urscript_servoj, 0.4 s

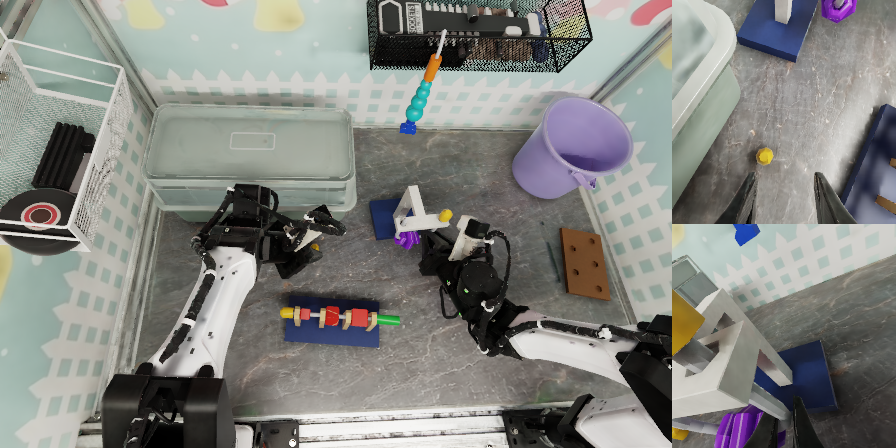R joints 39 104 35 51 23 35, 389 -77 94, 93 24 -28, 10 -90 -43, 9. L joints -5 97 65 -37 36 53, 358 179 99, 25 -61 -75, -90 -42 4, 36. Camera 127 179 750, 40 -8 -91, -4 -100 7
servoj([0.6783, 1.8204, 0.6090, 0.8869, 0.4085, 0.6184]) # right
rq_move(231) # right
servoj([-0.0836, 1.6898, 1.1274, -0.6463, 0.6338, 0.9299]) # left
rq_move(155) # left

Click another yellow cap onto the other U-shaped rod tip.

rq_move(255) # right
servoj([0.0049, 1.6912, 0.9928, -0.4611, 0.6858, 0.9654]) # left
rq_move(154) # left
